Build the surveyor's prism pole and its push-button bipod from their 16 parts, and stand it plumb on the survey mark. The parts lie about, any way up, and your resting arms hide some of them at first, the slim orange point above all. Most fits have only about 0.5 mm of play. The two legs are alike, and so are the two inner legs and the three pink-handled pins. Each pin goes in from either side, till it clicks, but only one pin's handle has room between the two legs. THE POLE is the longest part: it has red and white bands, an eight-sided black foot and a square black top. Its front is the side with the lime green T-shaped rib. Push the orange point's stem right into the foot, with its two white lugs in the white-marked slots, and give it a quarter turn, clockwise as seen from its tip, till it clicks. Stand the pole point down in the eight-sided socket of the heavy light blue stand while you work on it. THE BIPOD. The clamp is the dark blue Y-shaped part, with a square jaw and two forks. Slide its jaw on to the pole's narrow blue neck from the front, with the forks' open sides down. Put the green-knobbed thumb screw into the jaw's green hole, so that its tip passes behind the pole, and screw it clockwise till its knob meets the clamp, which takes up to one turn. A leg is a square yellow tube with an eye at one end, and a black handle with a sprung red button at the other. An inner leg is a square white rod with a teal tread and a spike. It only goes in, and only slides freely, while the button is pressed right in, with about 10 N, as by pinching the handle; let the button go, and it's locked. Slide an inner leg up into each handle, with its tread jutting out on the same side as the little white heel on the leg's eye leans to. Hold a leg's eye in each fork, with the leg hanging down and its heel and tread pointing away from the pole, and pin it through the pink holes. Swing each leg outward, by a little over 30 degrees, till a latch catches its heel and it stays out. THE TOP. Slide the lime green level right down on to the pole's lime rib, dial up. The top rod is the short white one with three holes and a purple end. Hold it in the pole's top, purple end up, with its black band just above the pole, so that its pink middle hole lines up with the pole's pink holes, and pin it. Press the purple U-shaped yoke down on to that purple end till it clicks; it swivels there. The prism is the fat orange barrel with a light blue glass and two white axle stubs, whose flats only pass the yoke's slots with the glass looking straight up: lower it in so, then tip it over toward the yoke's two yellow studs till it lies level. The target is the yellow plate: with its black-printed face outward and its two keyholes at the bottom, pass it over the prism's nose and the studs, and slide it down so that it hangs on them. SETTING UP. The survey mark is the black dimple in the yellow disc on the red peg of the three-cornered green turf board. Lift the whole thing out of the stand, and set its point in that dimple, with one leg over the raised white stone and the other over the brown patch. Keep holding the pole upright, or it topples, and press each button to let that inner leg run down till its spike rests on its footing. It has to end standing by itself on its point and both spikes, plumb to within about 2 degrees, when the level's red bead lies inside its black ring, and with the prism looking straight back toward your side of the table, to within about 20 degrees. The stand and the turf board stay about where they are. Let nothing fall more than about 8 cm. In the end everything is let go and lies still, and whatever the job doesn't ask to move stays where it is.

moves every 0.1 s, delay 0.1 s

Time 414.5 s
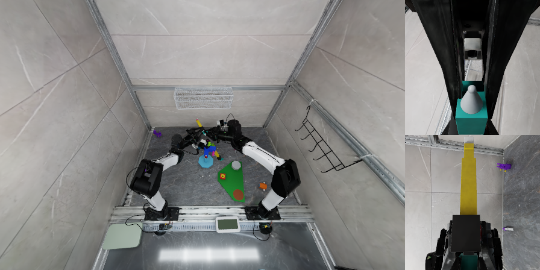C550 R503649379410521538523597500016 L501648386578481560523597501027

R501500497
R500500497
R499500498 L498500501
R499500498 L498500502
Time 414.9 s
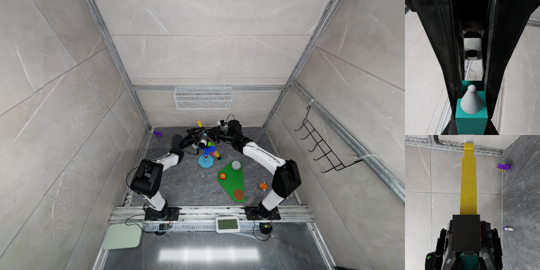C550 R503649379410521539523597500016 L501649386578481560523597501027

R499500498 L498500502
R499500498 L498500501
R499500498 L498500501
R499500498 L498500501
R499500498 L499499501
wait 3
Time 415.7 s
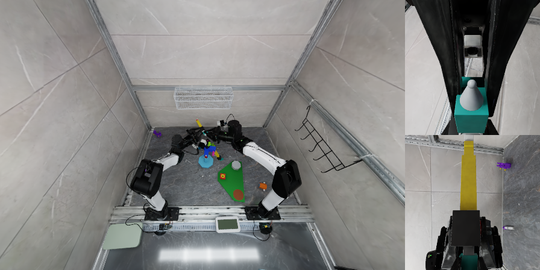C550 R503649378410521538523597500016 L501649387577481561523597501027

hold
R500500499
R501501498
R501501498
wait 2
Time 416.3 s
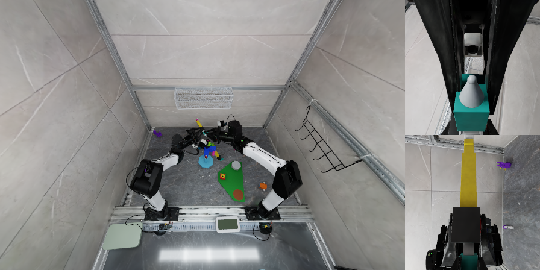C550 R503649378410521538523597500016 L501649387577481561523597501027

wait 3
R499501502
R499500503
R498501505
R497501507
R497500508
R496500509
R496500510
R496501510
R497501509
R497501509
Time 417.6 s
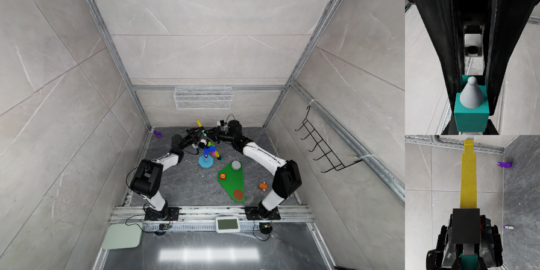C550 R503649378410521538522597501016 L501648386577481561523597502027

R497501509
R497501509
R498501507
R499501504
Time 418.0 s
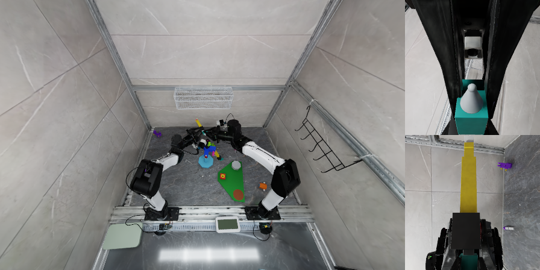C550 R502649379410521538522597501016 L500648387577481561523597502027

hold
hold
hold
hold
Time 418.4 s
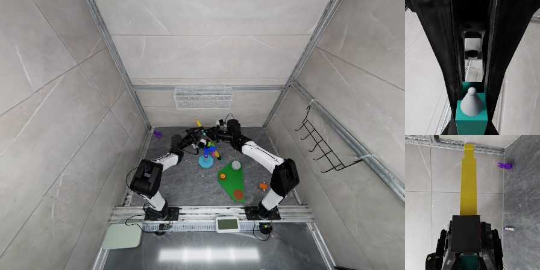C550 R502649380410521538522597501016 L500648387576481562523597501027

R500501501
R499501502
R499501504
R498500505
R499500504
R500500502
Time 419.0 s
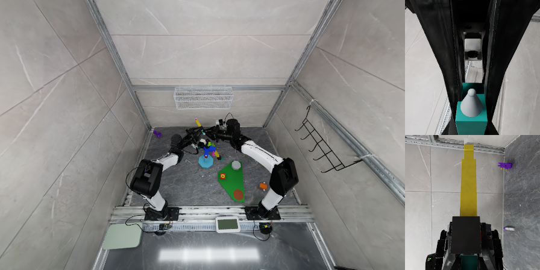C550 R501649380409521537523597500016 L499648387576481562523597502027

L502500499
L502500499
L502500499
L502500499
L502500499
L502500499
L502500499
L502500499
hold
L502500499
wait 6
R501500499
R501501498
R502501496
R502501495
R502501496
R502501496
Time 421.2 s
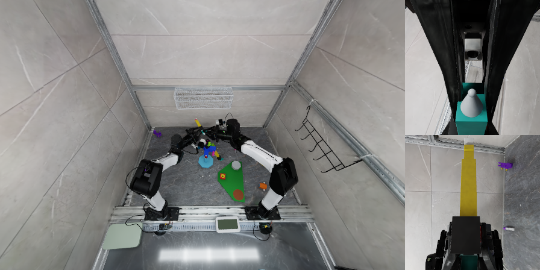C550 R501649380409521537522597501016 L500648387576481562523597501027

R502501497
R502501496
R502501496
R502501497
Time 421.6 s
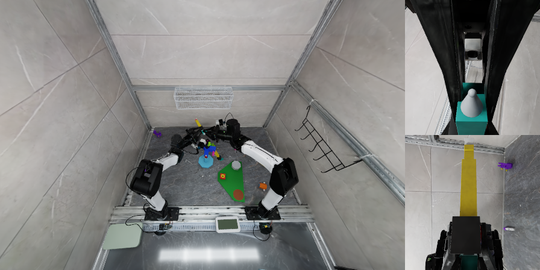C550 R502649380410520537522597501016 L500648387576481562523597501027

R501501498
L498500501
L498500501
L498500501
L498500501
L498499501
L498499501
L498499501
L498499501
L498500501
L498499501
L498500501
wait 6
R501500499
R501501498
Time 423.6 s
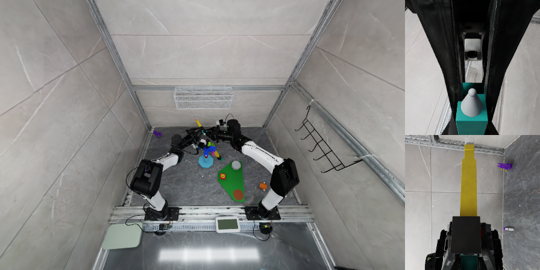C550 R502649380410521538522597501016 L500649387577481561523597501027

R501500496500501501490
R501501496
R501500497 L499499502
L498499502
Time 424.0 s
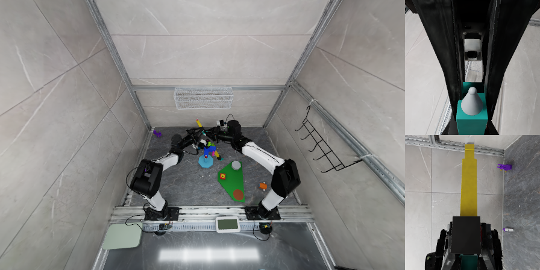C550 R503649379410520539522597501016 L501649386578481560522597501027

L498499503
L498499503
L498499502
L498499502
L498499503
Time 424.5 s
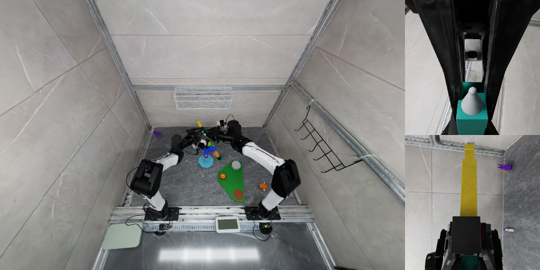C550 R503649379410520539522598501016 L501649386578481560523597501027

L498500503
R501500498 L498499502
R501501497 L499500502
R501501496 L499499502
R501501496499500501490 L499500502
R501501497 L499500502
hold
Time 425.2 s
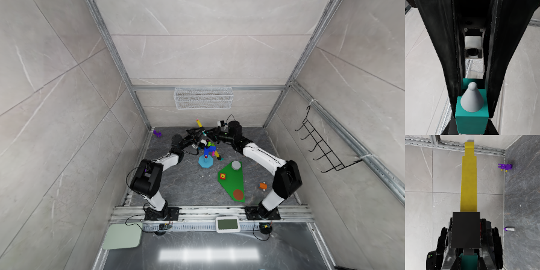C550 R504649378410519539521598501016 L501648386578481560523597501027

L498500502
L498500501
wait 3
R500500500
R499500501
R499500502
R498500504
R498499505
R497499507
R496499509
R495499509
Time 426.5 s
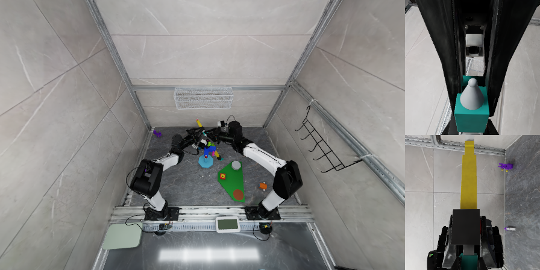C550 R503649378410519539521598500016 L501648386577481561523597501027

R495499510
R496499509
R497499508 L502500499
R497500507 L503500498
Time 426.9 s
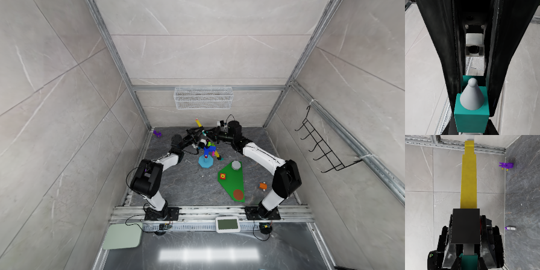C550 R503649378410519538521598500016 L500648387576481562523597501027

R497500507 L502500498
R498500507 L503500498
R499500506 L504500497
R500500504 L505500497
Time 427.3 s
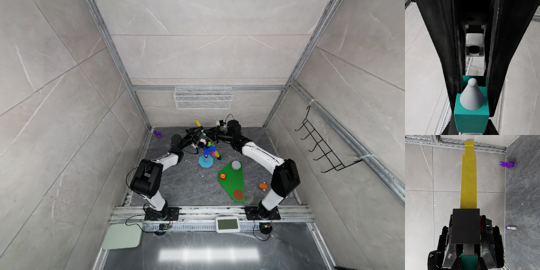C550 R502649379409519537521598500016 L499648388576481563523597502027

R500500502 L504500497
R500500502 L504500497
R500500502 L504500497
R501500503 L504500497
R501500503 L504500497
R501500502 L503500497
L503500497
R500500502 L503500498
R501499502 L503500498
L502500499
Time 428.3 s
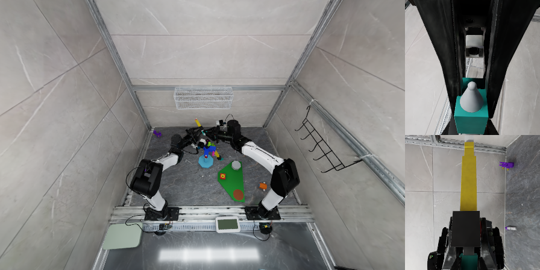C550 R502649380410519538521598500016 L500648387576481562523597501027

R500498499
R499498498
R499498498
R500499498
R500499499
hold
R500499499
R500499499
R500499500
R500500500
R500500501
R499500502
R498500504
R498500505
R497502506
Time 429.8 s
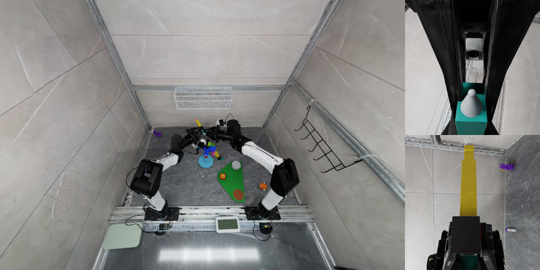C550 R502649380410519538521598500016 L500648387576481562523597502027

R498502505 L501502499
R499502505 L501502499
R499502504 L502502499
R499502504 L502502498
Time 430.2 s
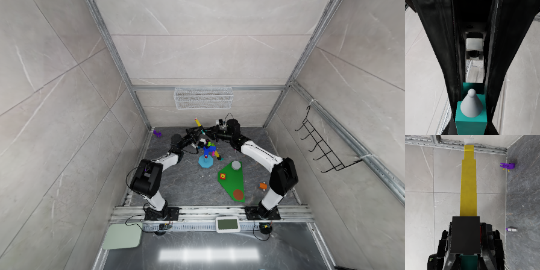C550 R501648381409519537520598500016 L499648388576481562523597502027

R500502504 L502502498
R500502504 L502502498
R500502504 L502502498
R500502503 L502502498
R500502503 L502502498
R500502503 L502502498
R501502500 L502502498
R501501497500500500490 L502502498
R502501496 L502502498
R502501496 L502502498
R502501496 L502502498
R502501496 L502502498
R502501496 L502502498
R502501496 L501502498
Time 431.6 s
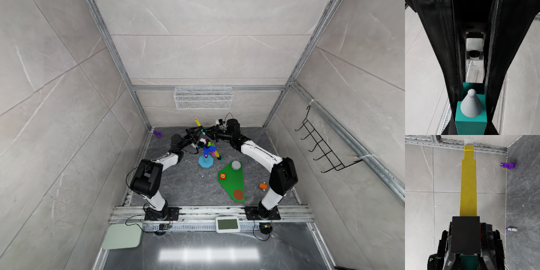C550 R501649381409519537520598500016 L499648388576481563523597502027

R502501496 L501501499
R502500497
R501499498
hold
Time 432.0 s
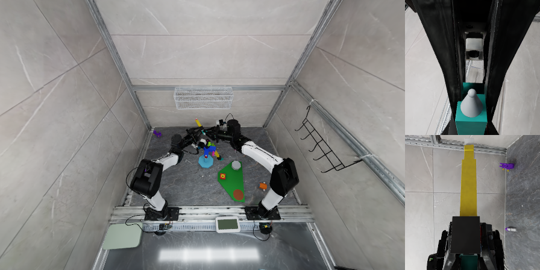C550 R502649380409519538521598500016 L500648387576481562523597502027

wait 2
R501500498
R501501497
R502500496
R501500496 L498500501
R501500497 L498500502
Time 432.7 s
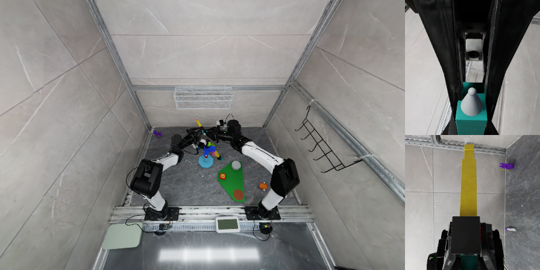C550 R502649380409519538521598500016 L500648387577481561523597502027

R500500498 L497500502
L497500503
L497500503
L497500502
L497500502
L497500502
L498500502
L498500502
L498500502
L498500502
L498500502
L498500501
L498500501
R501500498 L498500501
R501500497 L499500501
R502500496
R502500495
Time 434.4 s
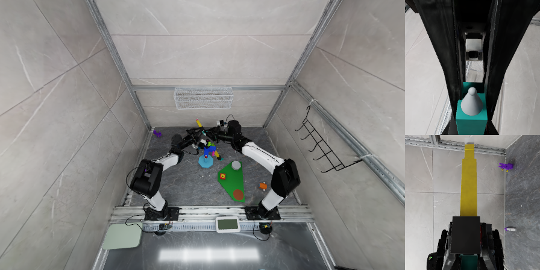C550 R503649379410519539521598500016 L501649386578481560523597501027

R501499494 L499499501
R501499494500499501490 L499499502
R500499495 L498499502
R500499496 L497499502
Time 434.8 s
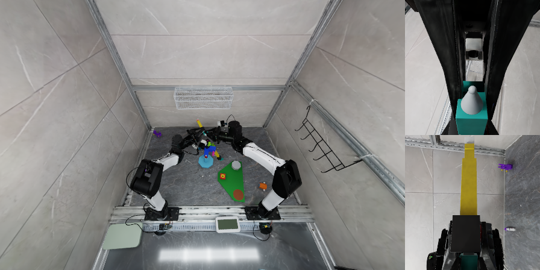C550 R504649378410519539520598500016 L502649386578481559523597501027

R499499497 L497499503
R499499497 L497499503
R499499497 L497499503
R499499497 L497499503
R499499497 L497499503
R500499498 L497499503
R500499498 L497499503
R500500498 L497499502
R501501497500500500490 L497499502
R501501495 L497499502
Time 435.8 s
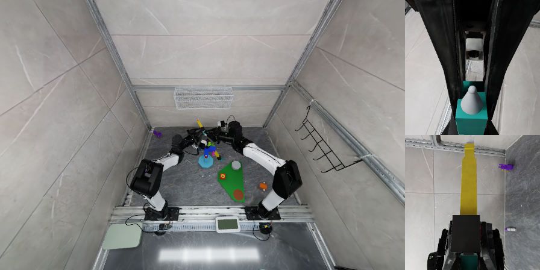C550 R504649378410518540520598500016 L502649386578481559522597501027

R502500494 L497499502
R502500495 L497499503
R502500495 L496499504
R502500496 L495499504
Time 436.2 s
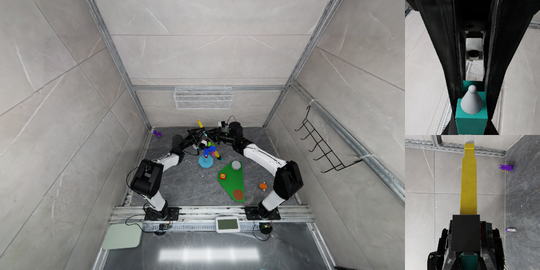C550 R504649378410518540520598500016 L503649385579481559522597501027

R501500496 L495499504499497499490
R501500496 L494499504499497499490
R501500497 L494499504499497499490
R500500497 L494499505499497499490
R500500497 L494499505499497499490
R500500497 L494499505499497499490
R500500497 L494499505499497499490
R501500498 L494499505499497499490
R501501498500500500490 L494499505499497499490
R501500497 L494499505499497499490
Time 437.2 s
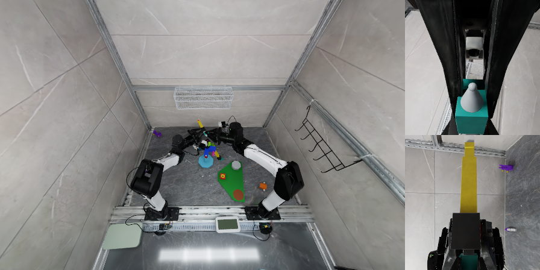C550 R505649377410518540520598500016 L503649385579481559522597501027

R501500496 L494499504499497499490
R502500496 L494499504499497499490
R502500496499500500490 L494499504499497499490
R502500496 L494499504499497499490
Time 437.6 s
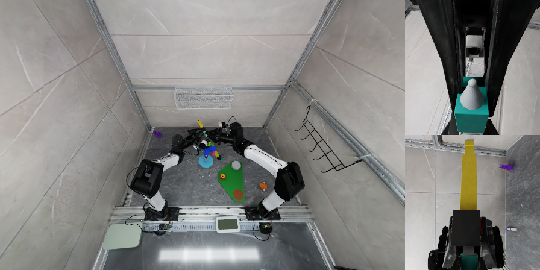C550 R505649377410517540519598500016 L503649385579481559522598502027

R501501497 L494499504499497499490
R501500498 L494499504499497499490
L494499504499497499490
L494499504499497499490
